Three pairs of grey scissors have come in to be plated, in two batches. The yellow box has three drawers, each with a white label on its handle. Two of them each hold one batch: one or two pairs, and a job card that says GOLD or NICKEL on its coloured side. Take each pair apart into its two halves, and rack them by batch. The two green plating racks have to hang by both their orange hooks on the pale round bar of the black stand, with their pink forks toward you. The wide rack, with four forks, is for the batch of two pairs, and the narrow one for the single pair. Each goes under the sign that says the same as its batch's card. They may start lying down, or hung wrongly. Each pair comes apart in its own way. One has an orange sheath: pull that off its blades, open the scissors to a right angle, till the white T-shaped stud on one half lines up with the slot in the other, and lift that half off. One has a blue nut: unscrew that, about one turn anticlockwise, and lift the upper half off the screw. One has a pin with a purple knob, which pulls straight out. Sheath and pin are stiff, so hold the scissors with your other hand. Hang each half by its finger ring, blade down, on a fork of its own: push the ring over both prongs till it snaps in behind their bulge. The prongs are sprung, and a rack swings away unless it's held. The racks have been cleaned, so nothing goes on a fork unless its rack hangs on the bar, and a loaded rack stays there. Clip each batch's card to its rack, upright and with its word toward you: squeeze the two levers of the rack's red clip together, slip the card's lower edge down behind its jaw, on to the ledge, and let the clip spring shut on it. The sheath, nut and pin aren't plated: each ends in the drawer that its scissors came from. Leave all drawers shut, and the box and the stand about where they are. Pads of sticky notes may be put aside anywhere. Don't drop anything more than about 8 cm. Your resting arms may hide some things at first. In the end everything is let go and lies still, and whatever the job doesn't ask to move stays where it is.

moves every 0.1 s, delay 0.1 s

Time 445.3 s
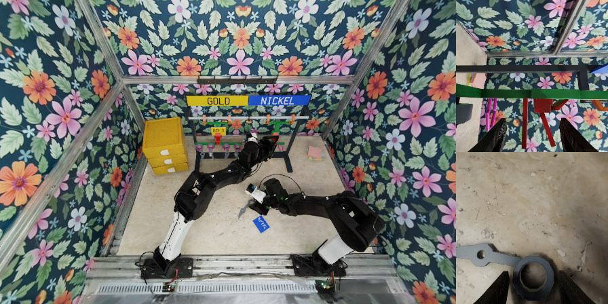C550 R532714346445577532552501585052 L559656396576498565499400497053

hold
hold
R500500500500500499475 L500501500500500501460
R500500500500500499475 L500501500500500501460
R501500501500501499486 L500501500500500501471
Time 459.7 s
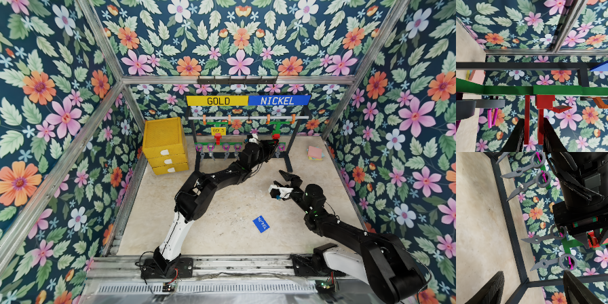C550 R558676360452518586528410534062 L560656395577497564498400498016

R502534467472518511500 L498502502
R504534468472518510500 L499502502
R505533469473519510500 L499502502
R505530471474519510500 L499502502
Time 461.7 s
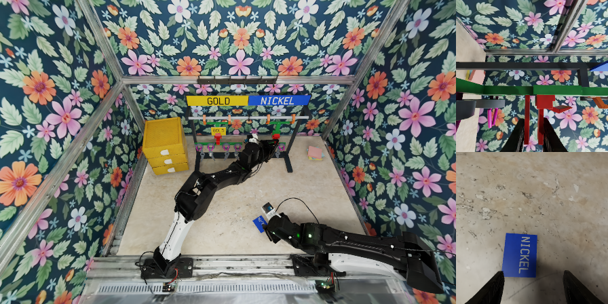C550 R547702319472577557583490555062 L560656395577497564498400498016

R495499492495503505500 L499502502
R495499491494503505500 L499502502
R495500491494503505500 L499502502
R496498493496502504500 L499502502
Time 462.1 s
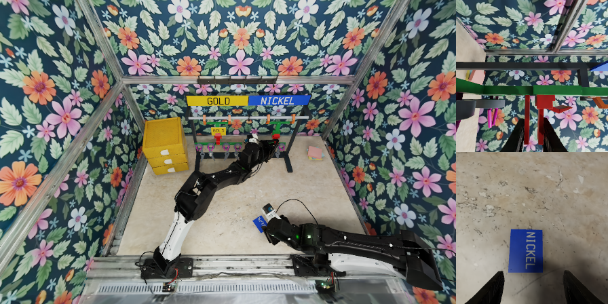C550 R546703316472579554585495552062 L560656395577497564498400498016

R496497496497501504500 L499502502
R497496498499501503500 L499502502
R497496499 L499501502
R498496500 L499502502
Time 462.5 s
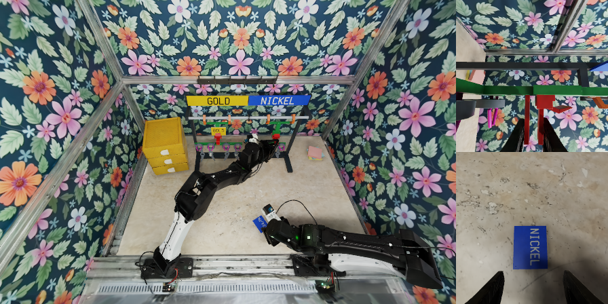C550 R546703315471580553586498551062 L560656395577497564498400498016

R498495500 L499502502
R498496501 L498502502
R498496501 L499502502
R499498500 L499502502
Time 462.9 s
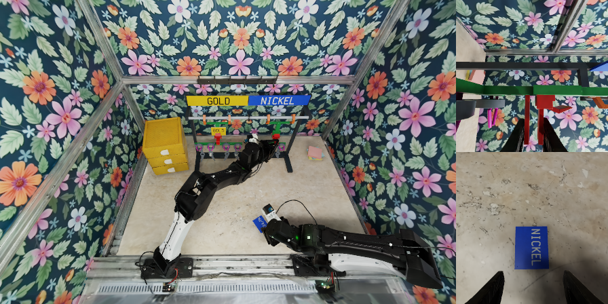C550 R545703315471580553586499550062 L560656395577497564498400498016

L499502502
L499502502
L499502502
L499502502
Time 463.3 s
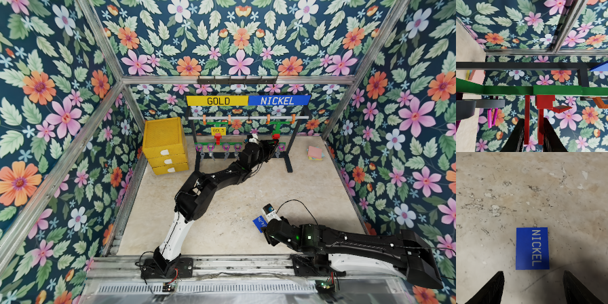C550 R545702315470579553586499550062 L560656395577497564498400498016

R499511501 L498502502
R498520502500499500500 L498502502
R498525503 L499502502
R500528502 L499502502
R499523503 L499502502
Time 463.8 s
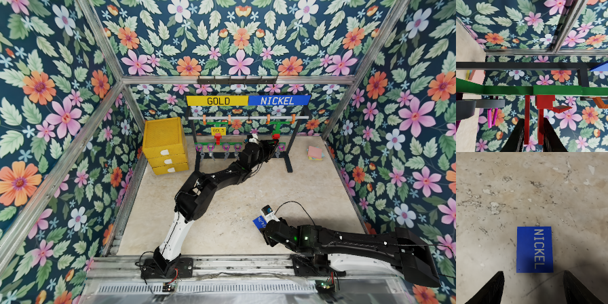C550 R544706315470580552586500551062 L560656395577497564498400498016

R498519503501498500500 L498502502
R499517503 L499502502
R500514502 L498502502
R502514501 L499502502
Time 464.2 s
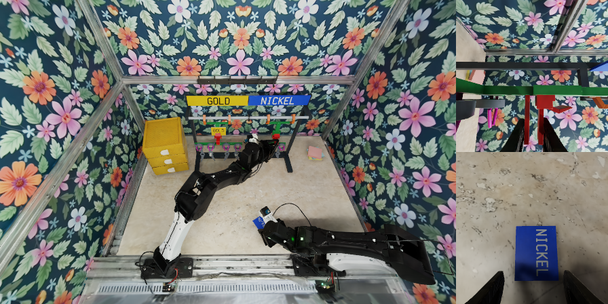C550 R543711316469580552586500551062 L560656395577497564498400498016

R503514500 L498502502
R504516500 L499502502
R505516500 L499502502
R505513500 L499502502
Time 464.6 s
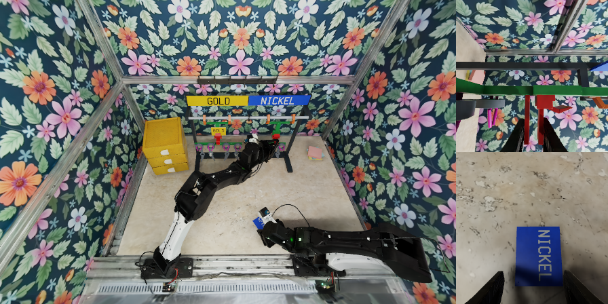C550 R543713316468579552586501551062 L560656395577497564498400498016

R505509500 L498502502
R505507500 L498502502
R506508499 L498502502
R506508499 L499502502
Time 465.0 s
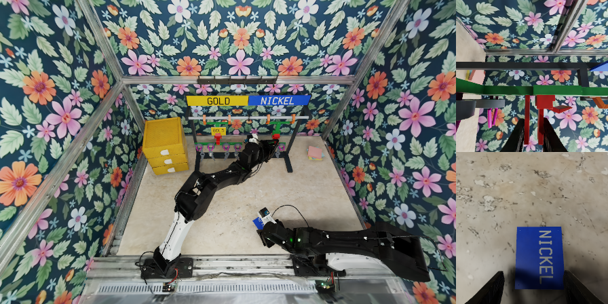C550 R542714316468579552586501552062 L560656395577497564498400498016

R506508499 L499502502
R506507499 L499502502
R504505500 L499502502
R502502500 L498501502
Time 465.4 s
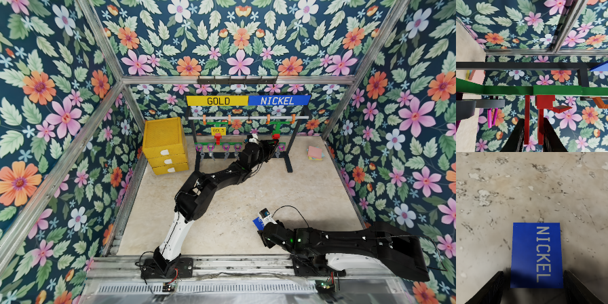C550 R543716316469579552585500552062 L560656395577497564498400498016

R501502500 L498502502
R502502499 L498502502
R502502499 L499502502
R502502499 L498502502
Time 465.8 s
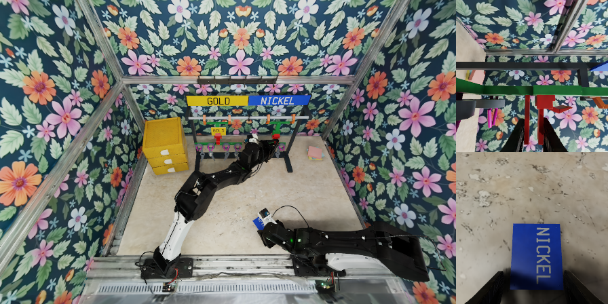C550 R543716316468579552585500552062 L560656395577497564498400498016

R502502499 L499502502
R502502499 L499502502
R502502499 L498501502
R502502499 L498502502
R502501499 L499502502
R502501499 L499502502
R502501500 L499502502
R502501500 L498502502
R502502499 L498502502
R502501499 L499502502
R502501499 L499502502
R502501500 L499502502
R502501500499500499483 L498502502
R502501500499500500483 L498502502
R501501499500500500490 L498502502
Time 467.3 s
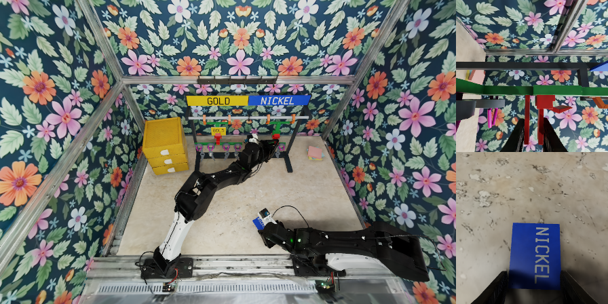C550 R543716316468579552585500552053 L560656395577497564498400498016

R501501499500499500494 L499502502
R501501499500499500494 L499502502
R501501500500500500494 L499502502
R500501499500499500504 L499502502
L499502502
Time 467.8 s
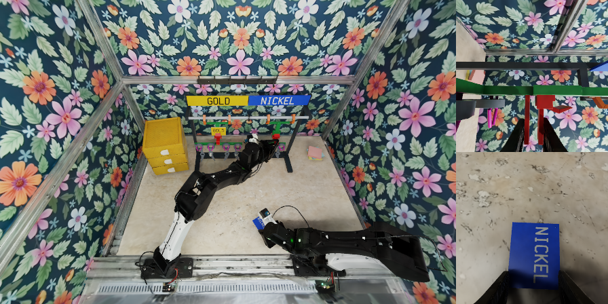C550 R543716316468579552585500552051 L560656395577497564498400498016

L499502502
L498502502
L498502502
L499502502
L498502502
L499502502
R501486499 L499502502
R501472500 L498502502
R504453507505497497500 L498502502
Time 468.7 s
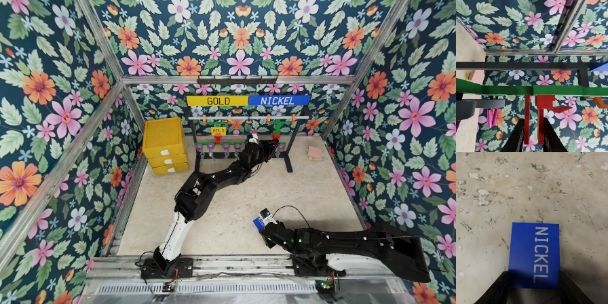C550 R545715316469580552585499553051 L560656395577497564498400498016

R503437516511495496500 L499502502
R505432524517492495500 L499502502
R512435527521490491500 L499502502
R517440528524489489500 L498502502
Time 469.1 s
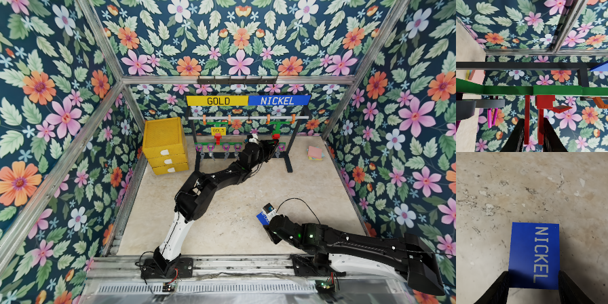C550 R548701318470578555582491557051 L560656395577497564498400498016

R516439529526487489500 L498502502
R515437530527487490500 L499502502
R513435530528486490500 L499502502
R512435530528486490500 L498502502
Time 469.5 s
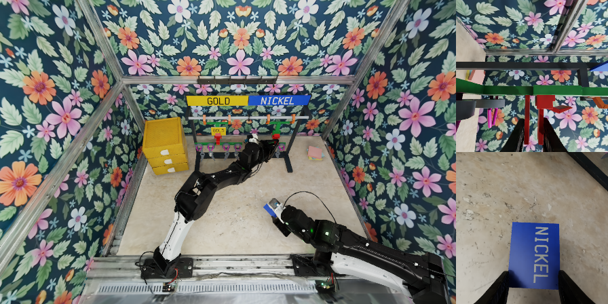C550 R555691324472571565573472562051 L560656395577497564498400498016

R512435529528485491500 L498502502
R510435528528484492500 L499502502502499502490
R507433527529482493500 L499502502
R504431527530481494500 L498502502
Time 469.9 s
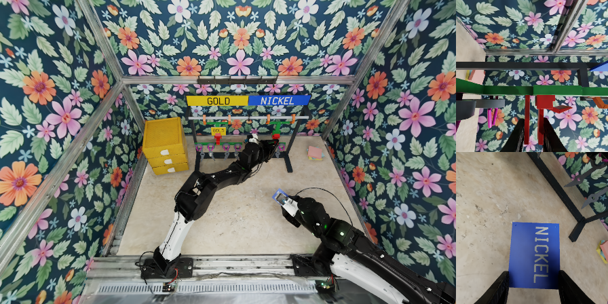C550 R565679333475560576560448561051 L560656395577497564498400498016

R502429527531480494500 L498502502
R501426527533478494500 L498502502
R499424527534477494500 L499502502
R499422527536476493500 L498502502
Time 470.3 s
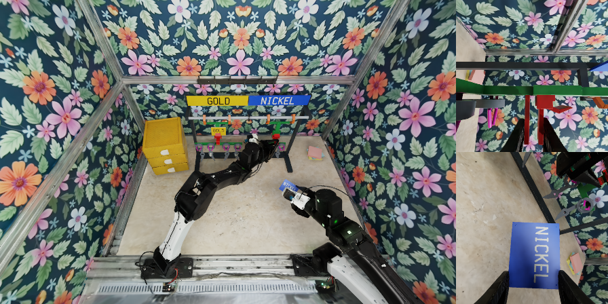C550 R572670340472550582547432557051 L560656395577497564498400498016

R497422527537476492500 L499502502
R496422527537476490500 L499502502
R496422526538476489500 L499502502502499502490
R492430518532480492500 L498502502502499502490
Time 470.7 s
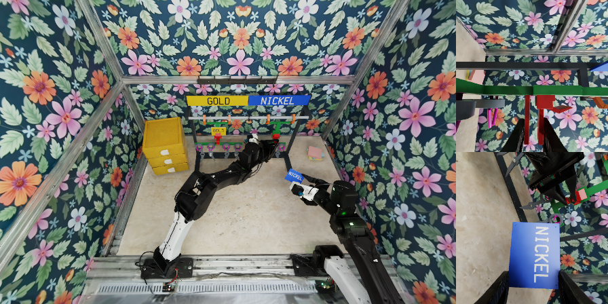C550 R577661348464537586533419548051 L560656395577497564498400498016

R493430518533481491500 L498502502502499502490
R496428520534482490500 L499502502502499502490
R501424526536482488500 L499502502502499502490
R503424529537482487500 L499502502502499502490
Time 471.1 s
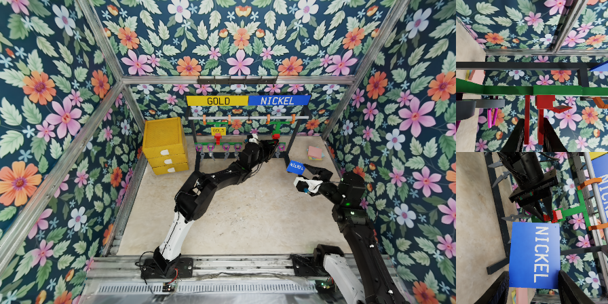C550 R578652355453524585521410537051 L560656395577497564498400498016

R500424528538482486500 L498502502502499502490
R498424527538482486500 L499502502502499502490
R490430525535485487500 L499502502502499502490
R484439524530488489500 L498502502502499502490
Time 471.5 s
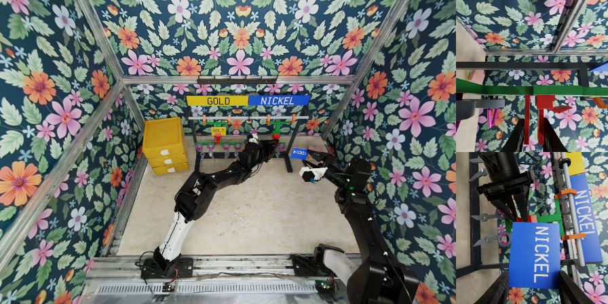C550 R581642367443512581509403520051 L560656395577497564498400498016

R478453522524492492500 L499502502502499502490
R474462521519495494500 L498502502502499502490
R475467522516498496500 L499502502502499502490
R479469524514501497500 L498502502502499502490
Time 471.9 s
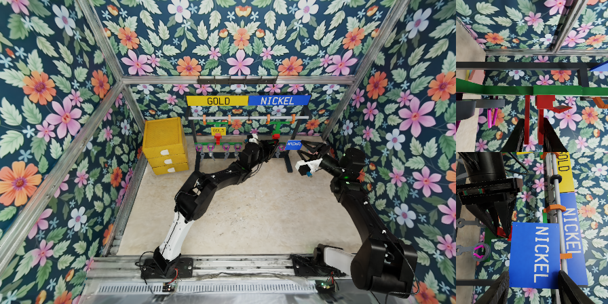C550 R575638374435506576502400510051 L560656395577497564498400498016

R488467519514502498500 L499502502502499502490
R490467518513503499500 L499502502502499502490
R490467517513503499500 L498502502502499502490
R488467518513502500500 L498502502502499502490
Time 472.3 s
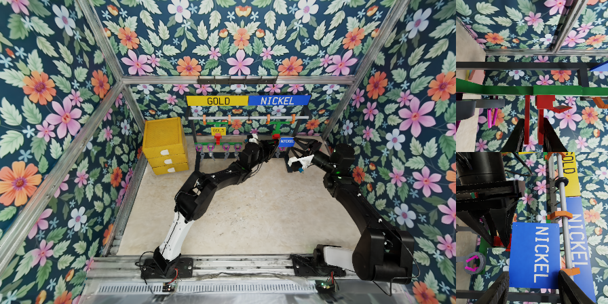C550 R570640379435507576500400509051 L560656395577497564497400498016

R491467514513502500500 L499502502502499502490
R494467512513502500500 L498502502502499502490
R494465511513502500500 L499502502502499502490
R493464511513502500500 L498502502502499502490
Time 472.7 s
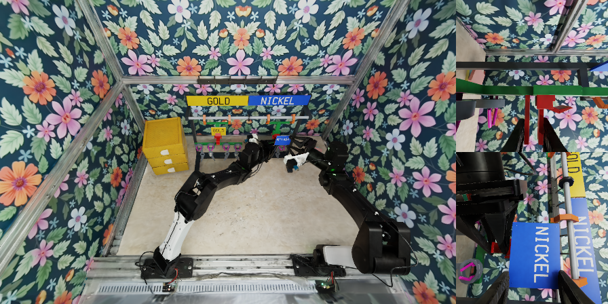C550 R567641382435507576499400509051 L560656395577497564497400498016

R492465511512502501500 L498502502502499502490
R493466511512502501500 L498502502502499502490
R493467511512501501500 L499502502502499502490
R495466510512501501500 L498502502502499502490
